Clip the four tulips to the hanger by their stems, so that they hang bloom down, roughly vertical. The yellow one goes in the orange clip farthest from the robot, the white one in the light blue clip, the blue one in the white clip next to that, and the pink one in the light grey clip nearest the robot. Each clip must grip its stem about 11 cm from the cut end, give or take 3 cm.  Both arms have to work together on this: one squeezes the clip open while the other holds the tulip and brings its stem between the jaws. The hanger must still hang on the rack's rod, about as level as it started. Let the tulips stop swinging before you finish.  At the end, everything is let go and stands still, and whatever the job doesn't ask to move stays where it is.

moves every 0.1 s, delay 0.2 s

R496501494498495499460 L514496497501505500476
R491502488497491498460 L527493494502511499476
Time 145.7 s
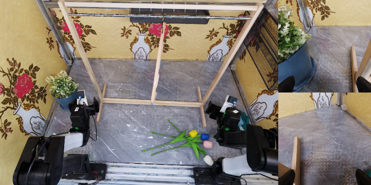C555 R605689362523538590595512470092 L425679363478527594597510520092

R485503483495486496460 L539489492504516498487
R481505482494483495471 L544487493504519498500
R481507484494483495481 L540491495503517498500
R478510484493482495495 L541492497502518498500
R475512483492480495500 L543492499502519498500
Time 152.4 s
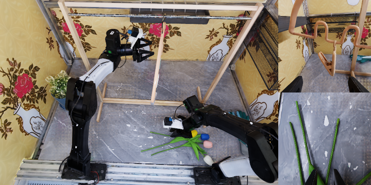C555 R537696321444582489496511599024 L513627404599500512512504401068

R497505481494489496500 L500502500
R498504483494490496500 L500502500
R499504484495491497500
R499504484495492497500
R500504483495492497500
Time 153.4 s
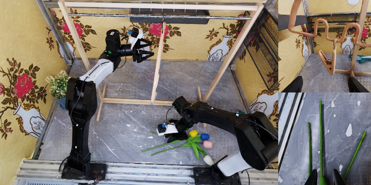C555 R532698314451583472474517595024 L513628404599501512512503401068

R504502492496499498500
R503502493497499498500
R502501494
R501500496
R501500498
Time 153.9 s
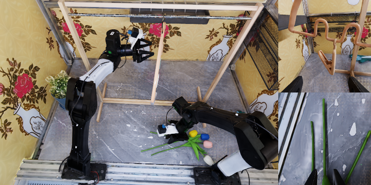C555 R533698313453583470474519595024 L513628404599501512512503401068

hold
hold
hold
R498506498505500502500
R496511496510499504500
R494515495514499505500
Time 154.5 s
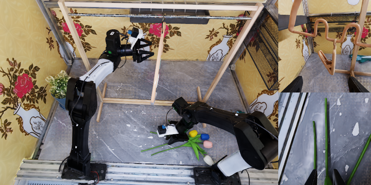C555 R533698312453583469473520594024 L513628404599501512512504401068

R492513502516500505500
R490510510517502505500
R490509513514503504500
R492509512510503503500
R492508512507504502500
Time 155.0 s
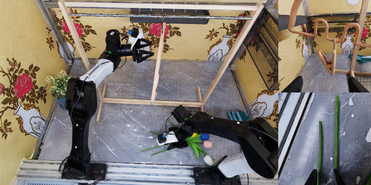C555 R532703307451584476468509594024 L513628404599501512512504401068

R495507510506504500500
R496508507504503499500
R498510506503503499500
R499509506503503499500
R500507505503503499500
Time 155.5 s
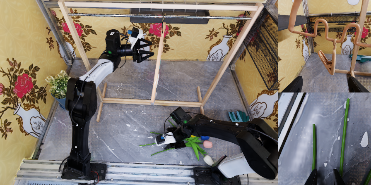C555 R529705308448583480468503595024 L513628404599501512512504401068

R500505505503503499500
R501504506503503499500
R501504505502503498500
R501504505502503498500
R501504504502502498500
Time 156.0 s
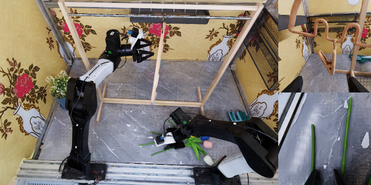C555 R529706309448583481469502595024 L513628404599501512512504401068

R501503503
R501502502
R502502501
R502502500
R502502500
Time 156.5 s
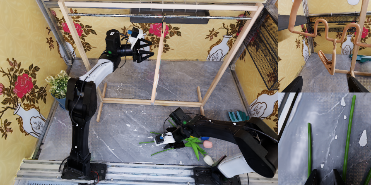C555 R529706309449584483470501595024 L513628404599501512512504401068

R502502500
R502502500
R502502500
R501502500
R501502500
R501502500
hold
R501492500499501500500
R501482501
R501478507495505499500
R501474512491508498500
R499474516490509500500
R498479512490508501500
R499484505489506501500
R497485501490505502500
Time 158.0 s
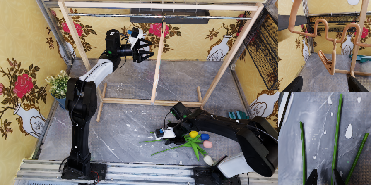C555 R531702314452586483478507597024 L513628404599501512512504401068

R495483503492504504500
R493482505493504505500
R493483506492504505500
R492484505493504505500
R492485502495502505500
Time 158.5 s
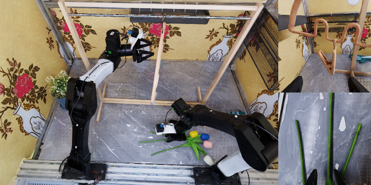C555 R533701317454586479486516598024 L513628404599501512512504401068

R492485499496501506500
R492485499497500506500
R491485500497500507500
R491485501497500507500
R492487501498500506500
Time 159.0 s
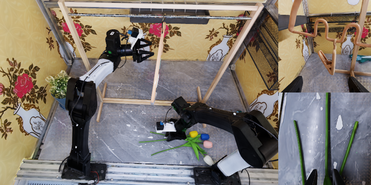C555 R533701317454586477488519597024 L513628404599501512512504401068

R495491499499500504500
R498495498
R499497499
R499498500
R500498501
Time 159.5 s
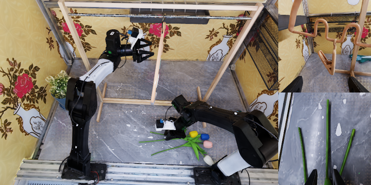C555 R531698317450583476487521597024 L513628404599501512512504401068

hold
hold
hold
hold
hold
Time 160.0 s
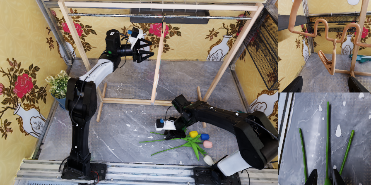C555 R530697317449583476487520597024 L513628404599501512512504401068

R499507499505501500500
R497512497511501501500
R496517498515501502500
R494518501516501502500
R493515508516502502500
R494510511512503501500
R494508511509503501500
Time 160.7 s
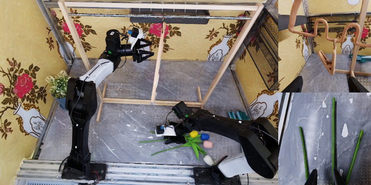C555 R530701314448584484487511599024 L513628404599501512512504401068

R495508510506502500500
R496512506504501500500
R498512503503501499500
R499514502
R499514501
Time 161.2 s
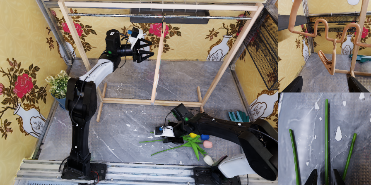C555 R528703316446584491489503599024 L513628404599501512512504401068

R500512502
R501511501
R501509501
R502509501
R502509500
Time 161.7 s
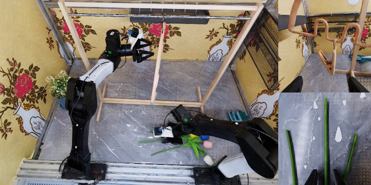C555 R527704316446584492489502599024 L513628404599501512512504401068

R502509500
R502508500
R501504501
R500502501
hold
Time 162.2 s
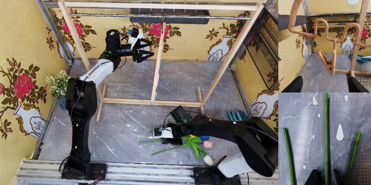C555 R528706316447585493489502599024 L513628404599501512512504401068

hold
hold
hold
R501501499499500499476
R501501499499500499476
